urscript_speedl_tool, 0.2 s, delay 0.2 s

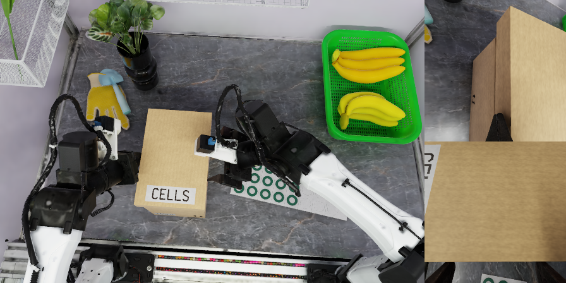R 6 703 205, -70 71 4, 7 1 100, 85. L -173 698 212, 39 74 55, 90 -43 -5, 0. Camera 901, 0 94 34, 100 0 0

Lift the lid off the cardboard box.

speedl(in_tool([0.015, 0.027, -0.025, -0.05, 0.03, 0.01]), a=5) # right
rq_move(15) # right
speedl(in_tool([0.039, 0.031, 0.005, -0.03, 0.01, 0.05]), a=5) # left
rq_move(255) # left
